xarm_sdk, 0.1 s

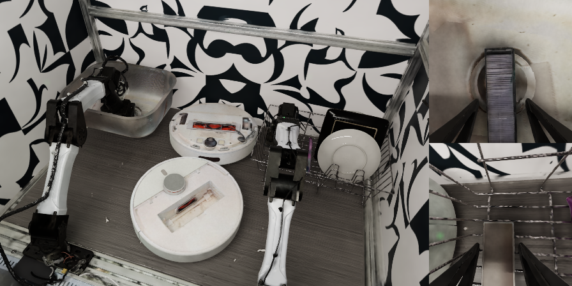R 621 -231 42, 54 8 -84, 2 -100 -8, 62. L 584 416 50, 41 5 -91, 14 -99 1, 74. Camera -285 -271 892, 68 23 -69, 31 -95 0
right.set_servo_cartesian([620.7, -231.0, 42.5, -174.5, -32.4, -2.0])
right.set_gripper_position(585)
left.set_servo_cartesian([583.6, 415.9, 50.3, 179.6, -24.7, 8.2])
left.set_gripper_position(694)

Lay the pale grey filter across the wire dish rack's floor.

right.set_servo_cartesian([620.5, -231.1, 42.6, -174.5, -32.3, -2.0])
right.set_gripper_position(590)
left.set_servo_cartesian([583.9, 415.9, 50.3, 179.6, -24.8, 8.2])
left.set_gripper_position(696)
